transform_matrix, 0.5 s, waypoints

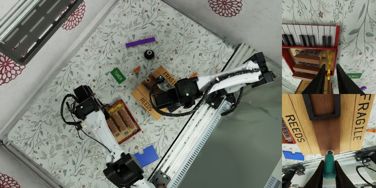R 178 -72 159, 0 1 -100, -31 -95 -1, 24. L 413 154 86, 0 0 -100, 95 -31 0, 27. Camera 219 106 985, 11 -15 -98, -81 -59 0
right matrix: 0.951 -0.310 0.002 0.178 -0.310 -0.951 0.008 -0.072 0.000 -0.009 -1.000 0.159; gripper: 0.024
left matrix: 0.311 0.950 0.000 0.413 0.950 -0.311 -0.001 0.154 0.000 0.000 -1.000 0.086; gripper: 0.027

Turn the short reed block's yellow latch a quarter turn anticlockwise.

right matrix: 0.953 -0.302 -0.002 0.177 -0.302 -0.953 0.002 -0.074 -0.002 -0.001 -1.000 0.169; gripper: 0.012
left matrix: 0.303 0.953 -0.008 0.413 0.953 -0.303 -0.009 0.154 -0.010 -0.005 -1.000 0.086; gripper: 0.028
